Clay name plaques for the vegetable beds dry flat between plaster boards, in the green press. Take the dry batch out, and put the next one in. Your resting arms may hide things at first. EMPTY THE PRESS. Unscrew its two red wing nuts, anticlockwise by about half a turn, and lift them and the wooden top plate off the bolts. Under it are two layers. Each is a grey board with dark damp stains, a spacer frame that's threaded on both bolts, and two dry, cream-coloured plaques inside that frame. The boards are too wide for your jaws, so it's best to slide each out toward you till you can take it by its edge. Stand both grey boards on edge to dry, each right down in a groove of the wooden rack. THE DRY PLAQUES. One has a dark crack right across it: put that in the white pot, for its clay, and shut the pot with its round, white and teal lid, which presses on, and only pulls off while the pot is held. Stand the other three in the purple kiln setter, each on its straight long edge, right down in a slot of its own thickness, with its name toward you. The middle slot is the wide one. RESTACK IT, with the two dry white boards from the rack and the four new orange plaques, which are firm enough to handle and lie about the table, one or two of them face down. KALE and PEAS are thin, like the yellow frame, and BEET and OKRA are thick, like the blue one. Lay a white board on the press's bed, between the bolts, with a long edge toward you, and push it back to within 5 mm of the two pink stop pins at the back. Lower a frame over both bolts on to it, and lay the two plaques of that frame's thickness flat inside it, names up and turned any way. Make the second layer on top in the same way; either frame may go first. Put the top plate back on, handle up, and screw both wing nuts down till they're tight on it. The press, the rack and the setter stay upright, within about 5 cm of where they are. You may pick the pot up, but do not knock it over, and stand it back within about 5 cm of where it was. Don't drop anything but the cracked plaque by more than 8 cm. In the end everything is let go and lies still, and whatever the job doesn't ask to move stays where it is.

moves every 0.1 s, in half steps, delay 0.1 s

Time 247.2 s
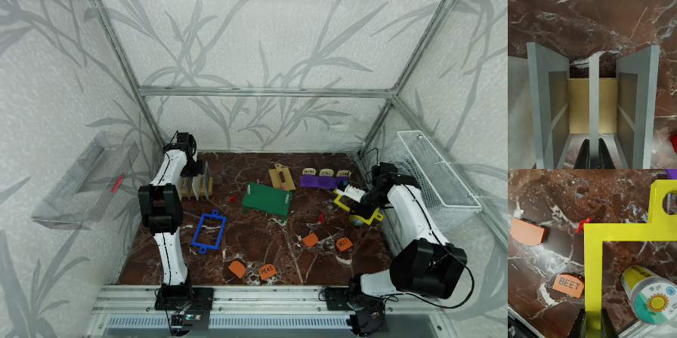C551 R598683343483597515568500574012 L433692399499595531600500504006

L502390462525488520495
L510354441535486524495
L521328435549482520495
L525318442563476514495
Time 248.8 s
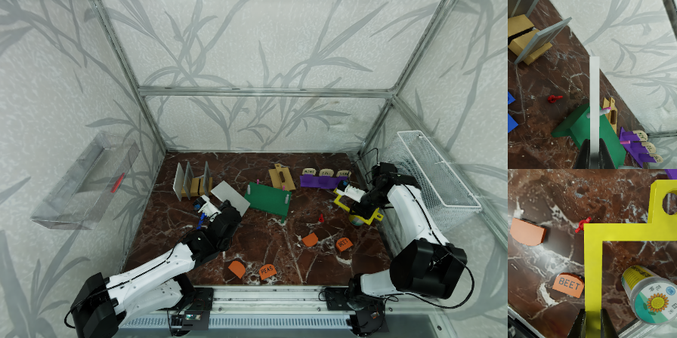C551 R598683343483597515568500574012 L479673349502534594555421527006

L602520482547462397495
L595528481539466409495
L577522483534472423495
L566514486530478433495
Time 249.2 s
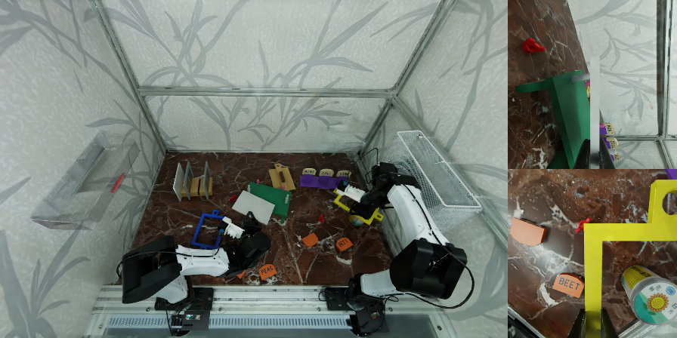C551 R598683343483597515568500574012 L499687344502520598524405518006

L550500502524482446495
L539496513519484458495
L520492523514486469495
L507496528510488482495
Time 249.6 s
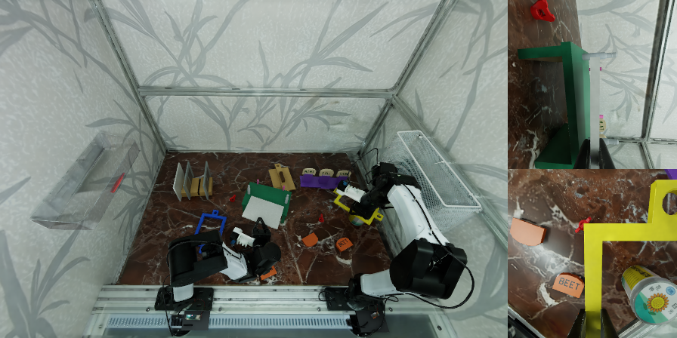C551 R598683343483597515568500574012 L508695343500512599508401512006

L498490520508490488495
L497482516507492490495
L500476508505494491495
L500478506504494493495
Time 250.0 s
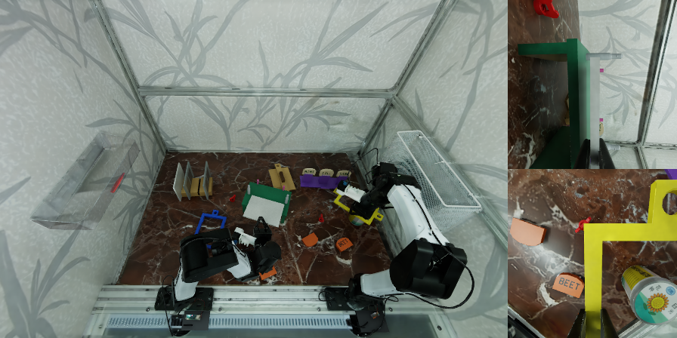C551 R598683343483597515568500574012 L509697345498510599504401510006

L500480506505494494495
L499482504505494494495
L499484504504496496495
L497490503
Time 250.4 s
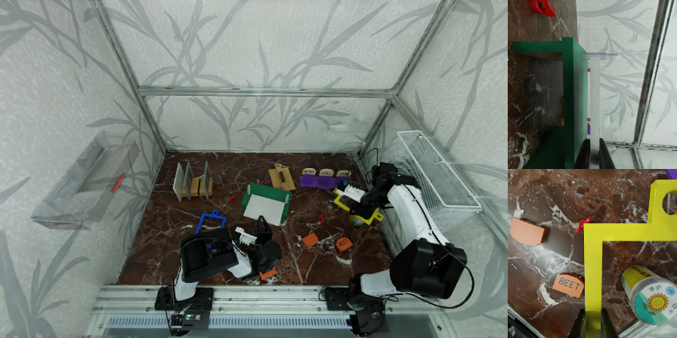C551 R598683343483597515568500574012 L509695346497509600502400509006

L499494501
L499496501
hold
hold
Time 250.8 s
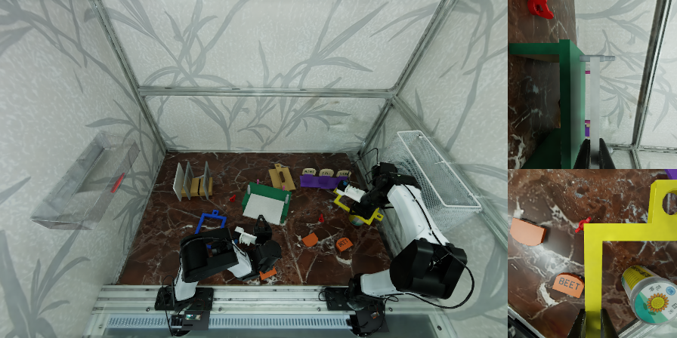C551 R598683343483597515568500574012 L509694346496508600502400508006

hold
hold
L504504517
L506510535501498499495
L507510531
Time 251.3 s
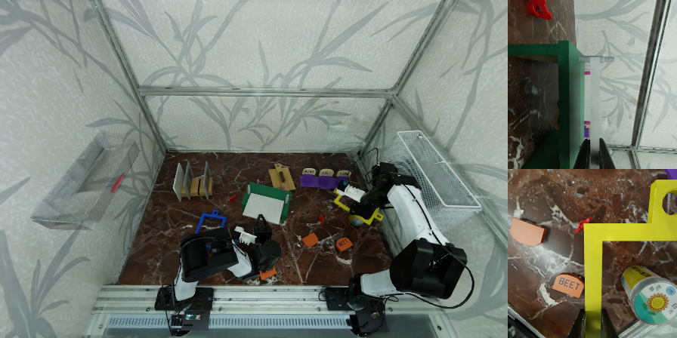C551 R598683343483597515568500574012 L508694347495508600501400508006

L513518530
L516520525497506503495
L517520529499506501495
L518520527497506503495
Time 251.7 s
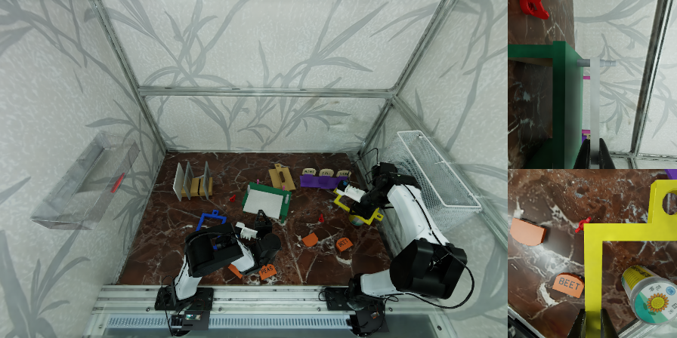C551 R598683343483597515568500574012 L509694353493507599499400507006

L515520522497506503495
L514516515497506503495
L510522507497506503495
L510528501497506503495
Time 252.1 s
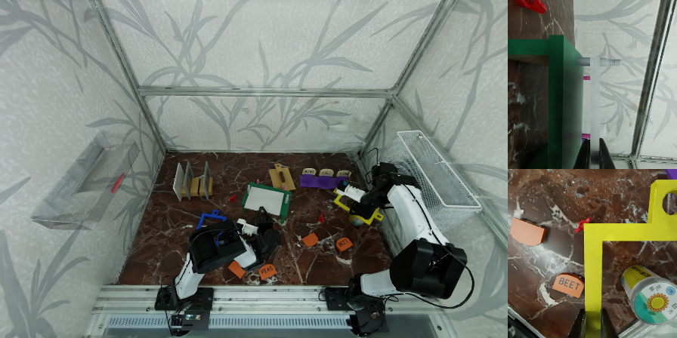C551 R598683343483597515568500574012 L510695356493507599499400507006

L508532500497506503495
L508530500497506503495
L508522500499506501495
L508516500
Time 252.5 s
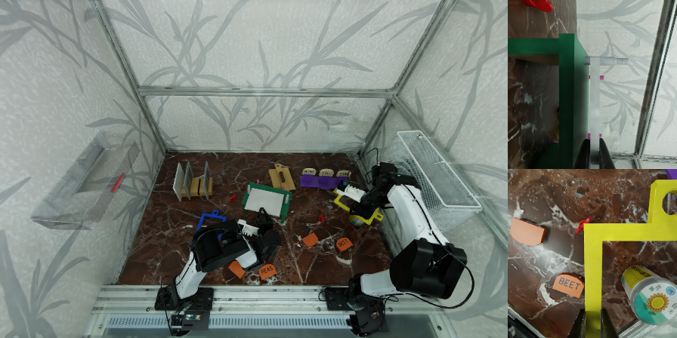C551 R598683343483597515568500574012 L510698356493508599500400508006

L507514498
L506514500
L506514500
L507516498
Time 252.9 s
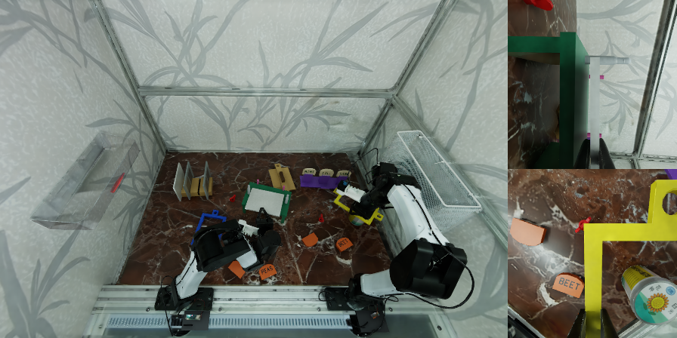C551 R598683343483597515568500574012 L510698356494507600499400507006

L504514498
L503508500
hold
hold
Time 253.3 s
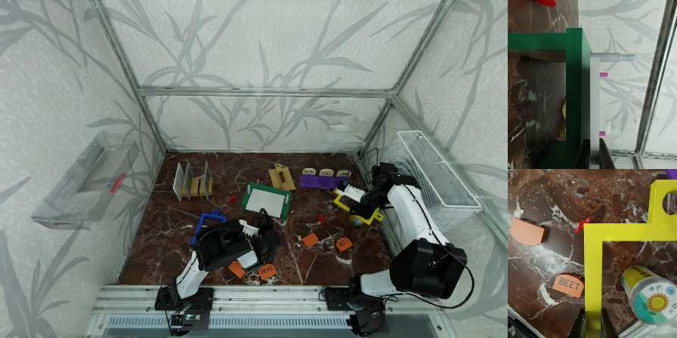C551 R598683343483597515568500574012 L511700356495508600500400508006

hold
hold
hold
L499502499500500500540
L499502499500500500540
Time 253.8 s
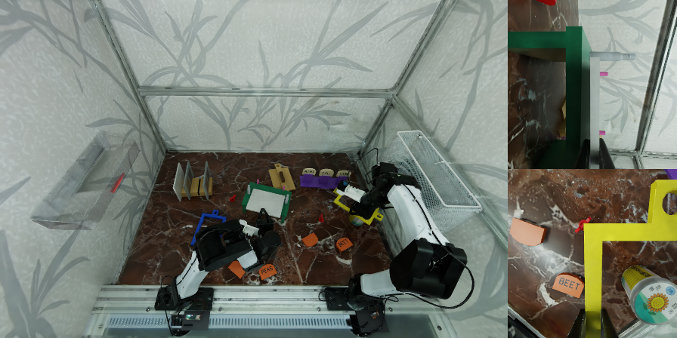C551 R598683343483597515568500574012 L511700356496508600500400508012

L499504499499500501534
L499504499500500503508
L499506499
L499506499
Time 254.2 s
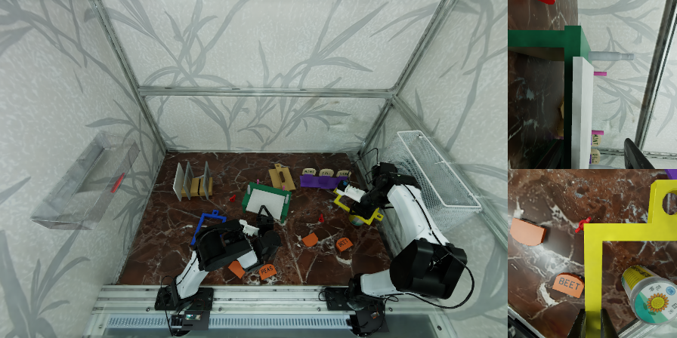C551 R598683343483597515568500574012 L511699356496507600499400507051

L499504499
hold
hold
hold
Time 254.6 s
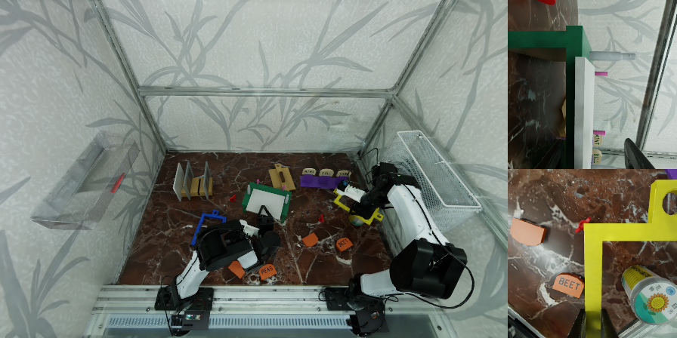C551 R598683343483597515568500574012 L511700356496507600500400507051

L501510499493510502500
L504518498487518502500
L506524500482526500500
L510516501481530494500
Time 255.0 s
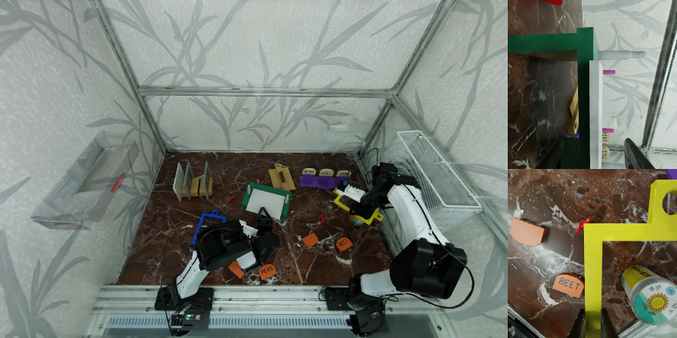C551 R598683343483597515568500574012 L511703356500511599505401511051

L514508505487524491500
L517506508491516492500
L518506510497510492500
L513506512498504493500
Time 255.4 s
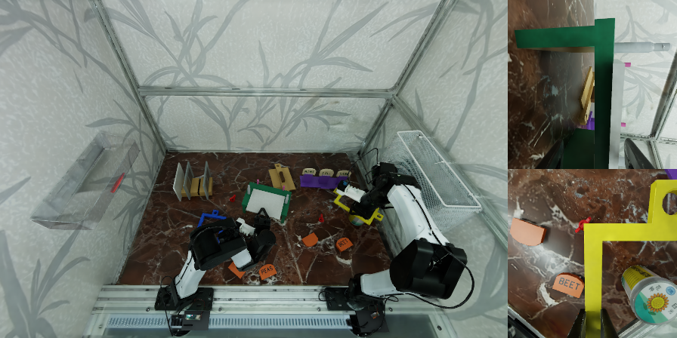C551 R598683343483597515568500574012 L511706356510518598506402518051

L511506512500502494500
L509508511501500493500
L509510508501500493500
L507514507
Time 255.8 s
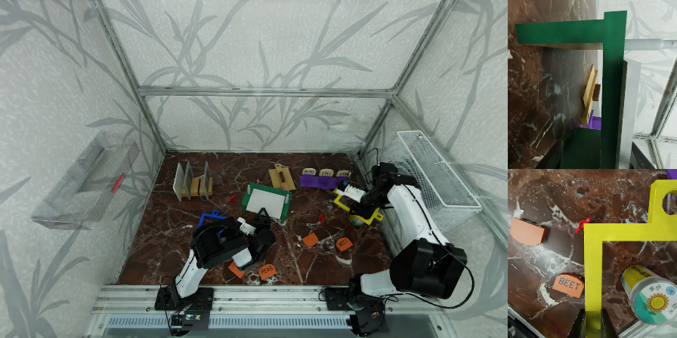C551 R598683343483597515568500574012 L512708357511518598505402518052

L506518505
L504518504
L503516503
L500518503495502503500
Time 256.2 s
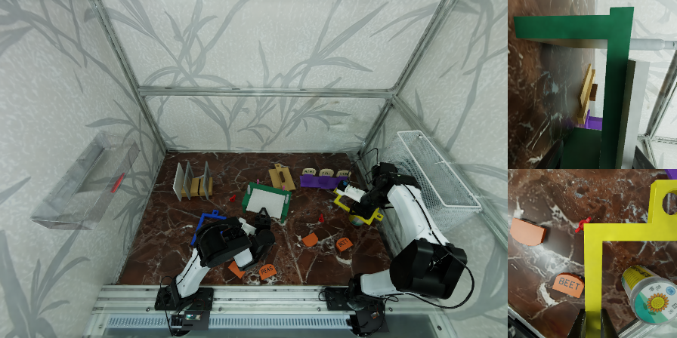C551 R598683343483597515568500574012 L513708358511516598502401516052

L500518503495502503500
L501516501495500503500
L501516501496500504500
L500516503496500504500
L499516501496500504500
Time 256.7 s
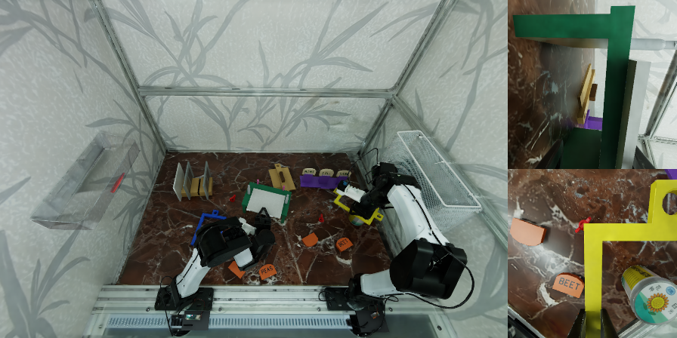C551 R598683343483597515568500574012 L513708358511516598501401516052

L499516499496502504500
L499516499496502504500
L499514499496502504500
L504512514496502504500
L507512531496502504500
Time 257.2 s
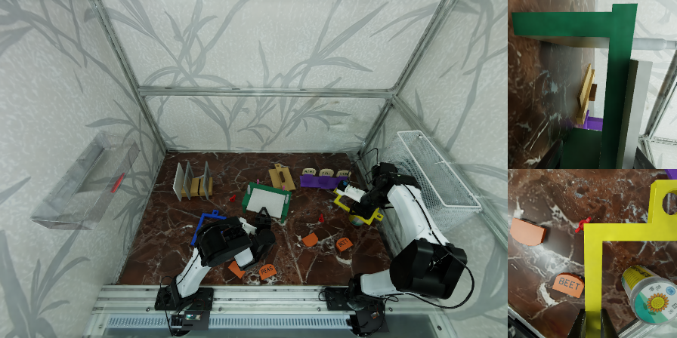C551 R598683343483597515568500574012 L513708358511516598500401516052

L511512542496502504500
L512512540497502506500
L509512532496502507500
L508512524498504509500
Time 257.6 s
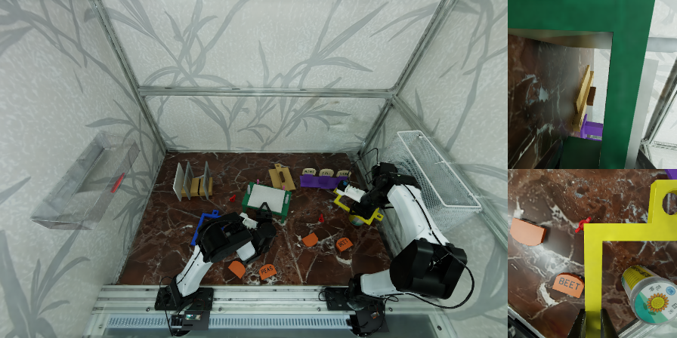C551 R598683343483597515568500574012 L515708365511516598498401516053

L507512519496504510500
L505512518498504509500
L505512518498504509500
L505512518498502509500
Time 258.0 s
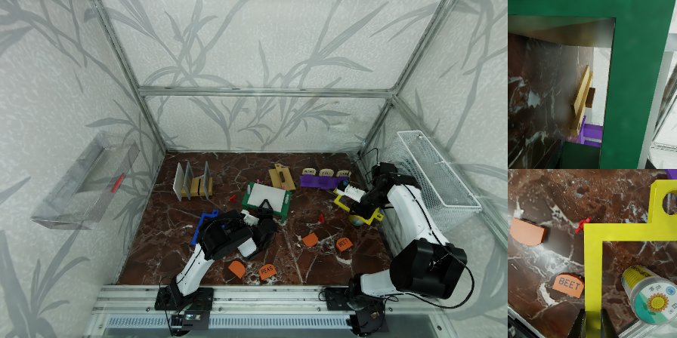C551 R598683343483597515568500574012 L516708368511516598498401516053

L505512518496502510500
L504512514496502510500
L500512508496502510500
L497514503498502509500
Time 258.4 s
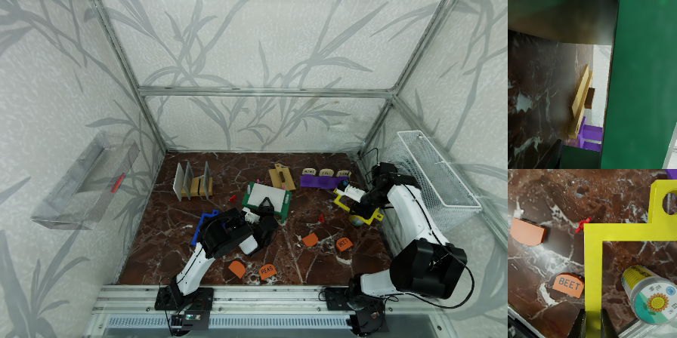C551 R598683343483597515568500574012 L517708371512516598499401516053

L496512502498502509500
L496512502498502509500
L496514502498502509500
L496514502498500509500
L497514500498500509500
L496514502496500510500
L497484500498500509500
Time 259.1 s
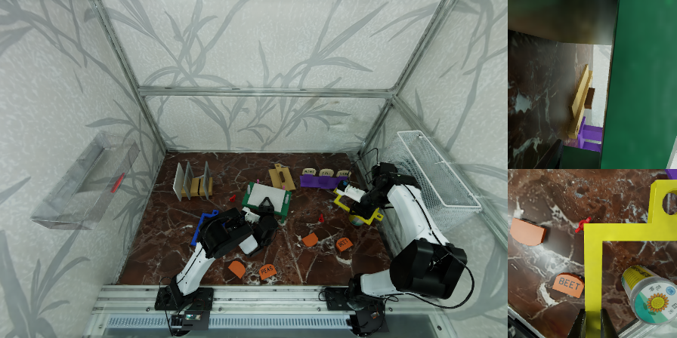C551 R598683343483597515568500574012 L517708371512516598499401516053

L496454499498500509500
L496456499498502509500
L497460500
L500462500
